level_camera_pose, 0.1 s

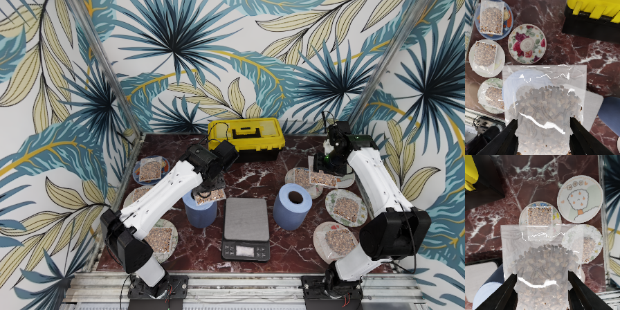R 355 676 460, 3 96 29, 98 2 -19, 59. L -84 650 377, -13 94 33, 95 2 32, 59. Camera 880, 1 78 62, 100 -1 0
R589669365503596529598502481059 L479662344487594533595502532059

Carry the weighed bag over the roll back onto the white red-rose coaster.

R581664357505595529598501479045 L472662347488594531594501533045
